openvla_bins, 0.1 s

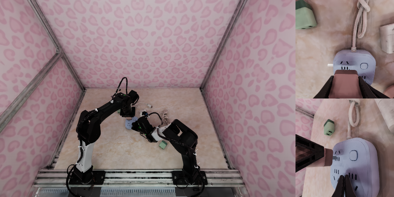R -106 192 944, -62 -11 78, 68 43 60, 0. L -140 131 938, -3 52 85, 100 1 3, 39. Camera 891, -1 -64 -77

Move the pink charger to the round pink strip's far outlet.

127 128 128 128 128 128 0 128 128 128 128 128 128 0
